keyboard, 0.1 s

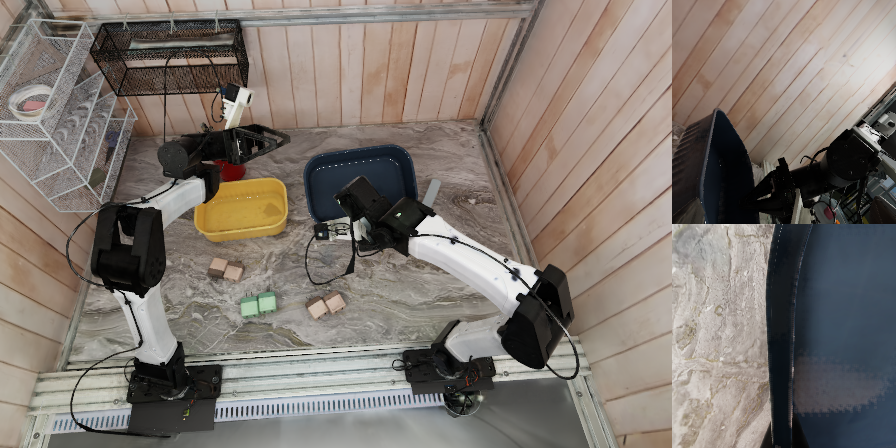R 58 758 471, -9 79 60, -14 -61 78, 5. L -121 591 555, 99 -15 -6, -14 -64 -75, 93. Camera 948, -1 85 52, 100 1 0

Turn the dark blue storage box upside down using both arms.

R> d3 r12 w3 i2 x5 L> d3 f3
